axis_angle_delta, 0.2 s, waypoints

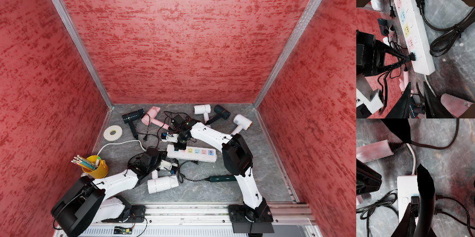R 334 53 70, 2 34 -94, 99 -12 -2, 13. L 280 116 83, 69 -42 -59, -50 31 -80, 26. Camera -90 44 877, 62 0 -78, 0 -100 0

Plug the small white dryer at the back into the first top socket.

right position: -0.1 -0.1 -0.1; rotation: -0.63 0.75 0.18 0.3; gripper: 0.0
left position: 0.0 0.0 0.0; rotation: -0.25 -0.54 0.80 0.1; gripper: 2.5
